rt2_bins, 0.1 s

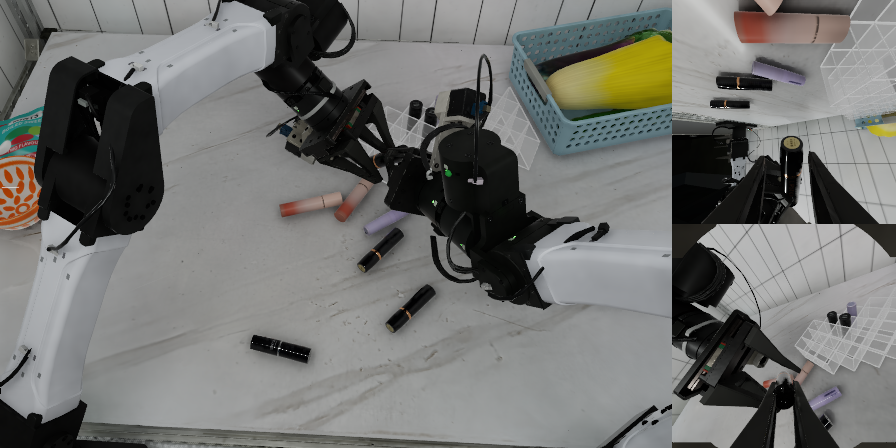R 355 -66 148, 82 45 -35, 22 -82 -52, 18. L 369 -43 127, -26 -70 -66, 91 -41 9, 43. Camera -149 -21 728, 57 4 -82, 6 -100 -1

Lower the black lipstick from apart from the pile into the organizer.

0 128 128 128 128 128 128 224 130 134 133 128 128 128 140
